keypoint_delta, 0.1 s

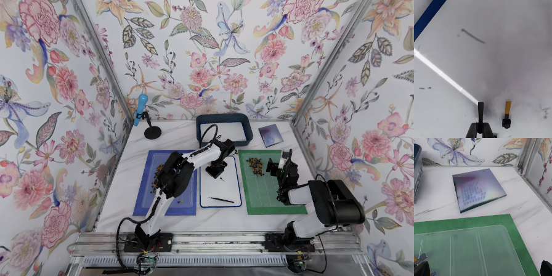R 398 783 503, 21 30 93, 98 -9 -19, 94. L 57 844 451, 0 100 0, 69 0 73, 6. Camera 873, 1 76 64, 100 -1 0

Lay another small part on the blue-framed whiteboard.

R500500500 L501502498497500495504499502
